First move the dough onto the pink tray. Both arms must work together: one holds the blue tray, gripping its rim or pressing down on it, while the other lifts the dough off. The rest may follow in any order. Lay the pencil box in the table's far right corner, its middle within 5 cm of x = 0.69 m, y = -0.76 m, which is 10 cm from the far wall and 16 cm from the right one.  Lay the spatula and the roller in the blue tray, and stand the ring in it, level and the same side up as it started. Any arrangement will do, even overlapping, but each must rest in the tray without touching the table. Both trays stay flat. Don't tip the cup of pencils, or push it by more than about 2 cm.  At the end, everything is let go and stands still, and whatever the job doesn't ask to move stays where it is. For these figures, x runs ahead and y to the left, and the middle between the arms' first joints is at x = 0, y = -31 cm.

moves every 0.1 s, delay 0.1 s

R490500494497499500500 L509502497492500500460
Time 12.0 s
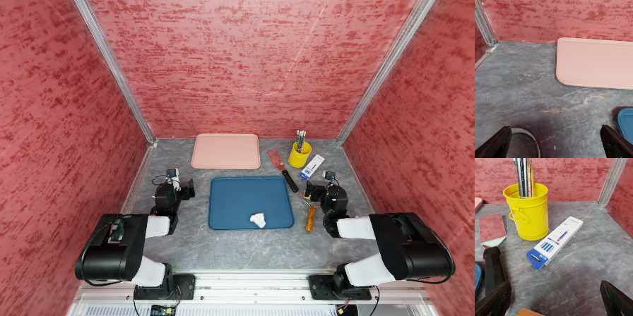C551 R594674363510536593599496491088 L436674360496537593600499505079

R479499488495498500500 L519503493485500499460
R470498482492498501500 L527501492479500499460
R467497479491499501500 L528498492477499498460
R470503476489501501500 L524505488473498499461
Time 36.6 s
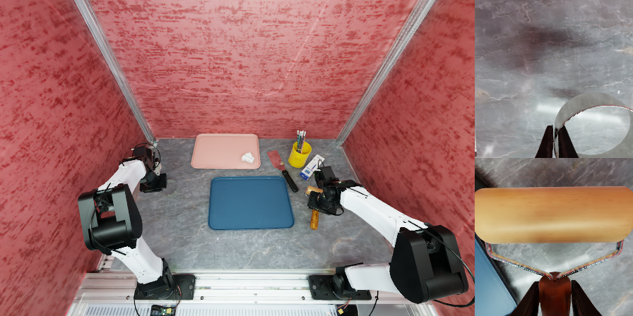C551 R586681335508597522594500465028 L412679353495598519599502515004

hold
hold
R492499501500492500490 L513499498500504500498
R483498502500484500490 L525498496500508500498
R475497502500477500490 L538496492500511500498
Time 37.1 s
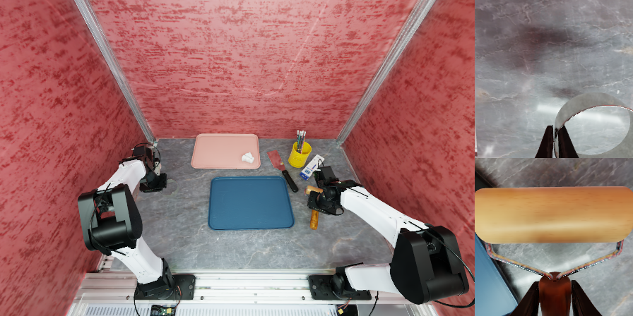C551 R584681335506597522595501469028 L413678353495598520599502514004

R472497502500474500490 L548498488499513499498
R473497502500473500490 L550501485498514499498
R473498502500472499490 L547503484497513499498
R473499503500471499490 L546505483497513499498
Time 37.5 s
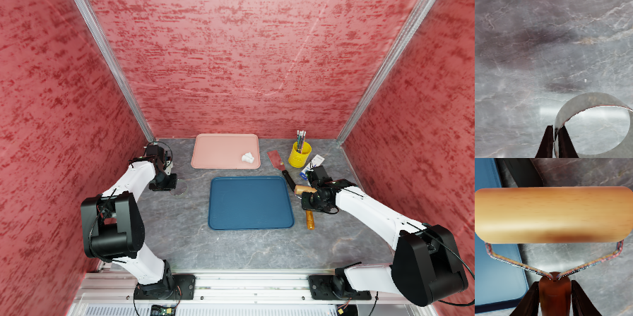C551 R575679336500597524600501495028 L428675351498598522600502498004

R473500502499471499490 L547505483497513499498
R474502502499471499490 L547505483497514500498
R475503502498471499490 L546506483497514500498
R475504501498471499490 L545507483497514500498
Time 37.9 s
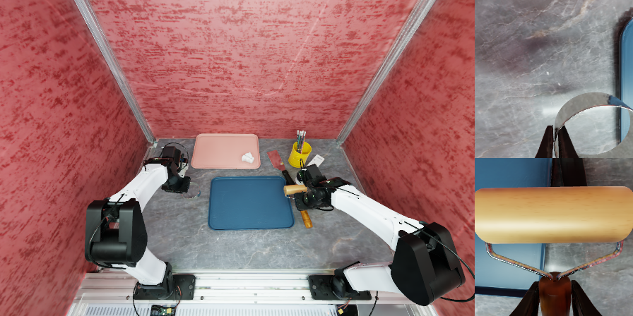C551 R566677337494597524598501522028 L443674349502598522598502481004

R475504502498471499490 L544508482497514500498
R475505500499470500490 L544509482497516500498
R476505500498470500490 L544510482497517500498
R476506500498470500490 L543512483497516500498
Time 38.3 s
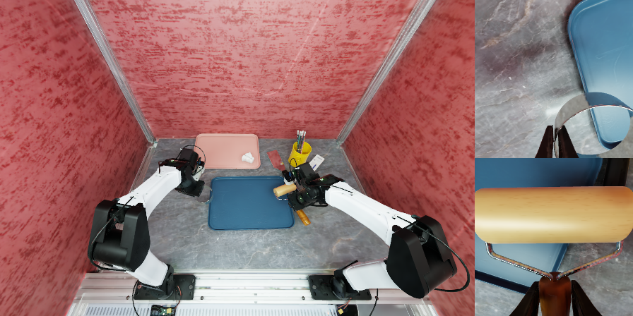C551 R559677338488597521588501547028 L457674346506598521593502464004

R476505501499470500490 L543513484497516500498
R477506499499469500490 L543517484497516500498
R477506498498469500490 L544520486497516500498
R478507499498469500490 L535528490497512501498
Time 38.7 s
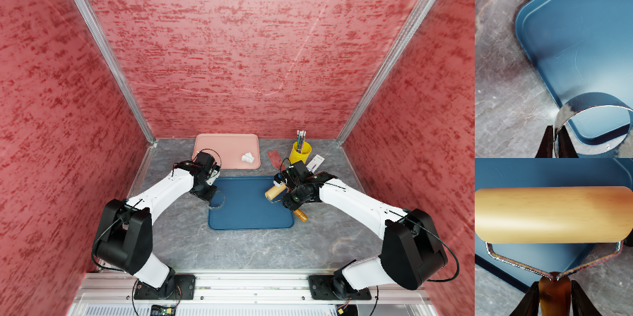C551 R552677339483597517572500570028 L471674342509598520586502449004

R478507498498469500490 L526536494497508501498
R479508497498469500490 L516538498498504500498
R478509496497469500490 L511539497498503500498
R477509496497469501490 L508537498
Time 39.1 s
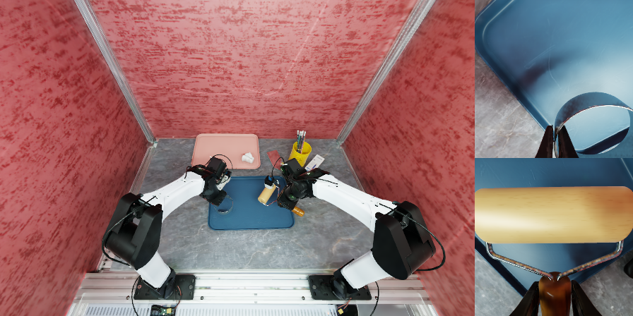C551 R545677340480597512550499587028 L477681342510598518582502443004

R476510495496469501490 L507534499
R475510494496469501490 L507530498
R475511493496469500490 L506527496
R477513493496469501490 L505523495
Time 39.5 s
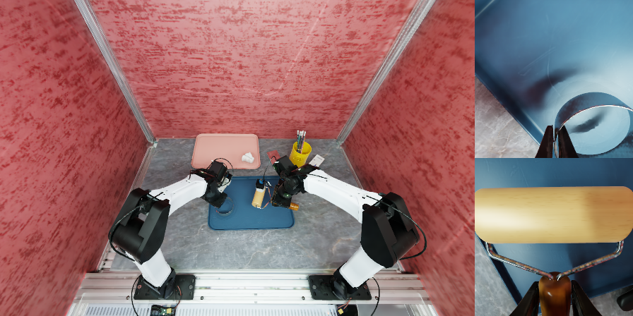C551 R537678341478597506523499597028 L477687343511598519582502443004

R480515492496469500490 L504520494497501501498
R484523492496477501490 L503518493497501501498
R486528491495484501490 L503517492496501501498
R488529491495490501490 L502517492496501501498
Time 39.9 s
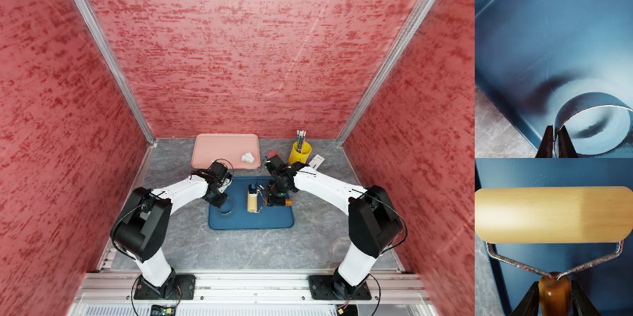C551 R532681341478597501501499600028 L478687344511597520582503443004

R491525493496493501490 L502517491496501501498
R494524493496496501490 L502515492497501501498
R497523492496497501490 L502509494
R499525491495497501490 L502502499
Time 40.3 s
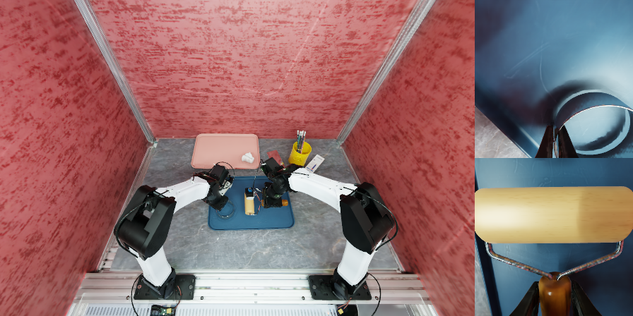C551 R529685341477597501497498600028 L478692341510598517581502441004

R499526490494498501490
R499526490495498501490
R499525490495498501490
R499524490495498501490
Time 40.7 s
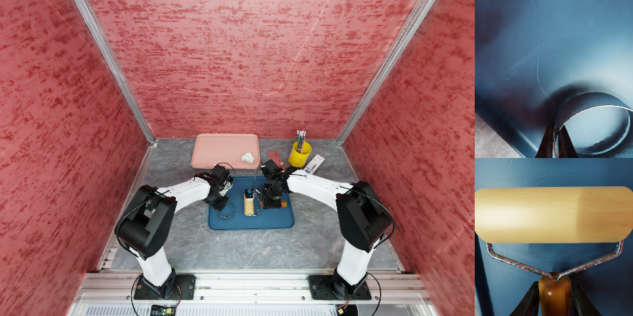C551 R529688341477597501497498600028 L478692342510598517581502441004

R499521490494498500490
R499519489494498500490
R500517489494498500490
R500515489495498501490
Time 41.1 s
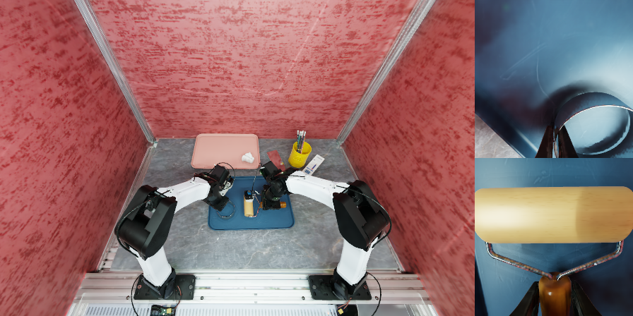C551 R529690341477597501496499600028 L479692341510598517581502442004

R500514490495498501490
R501515489495498500490
R501513490495498500490
R501508493496499500490
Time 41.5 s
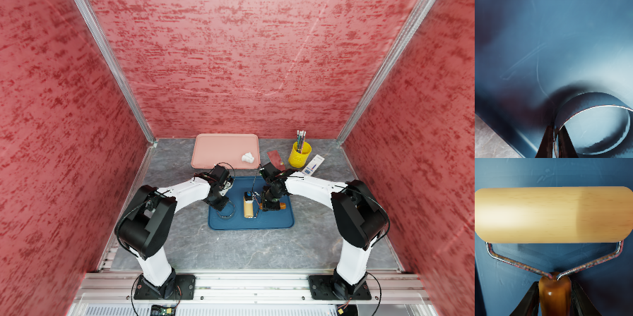C551 R529693340477597498496501600028 L479692341510598517581502442004

R500503496
R501502497
R501501498
R502501498
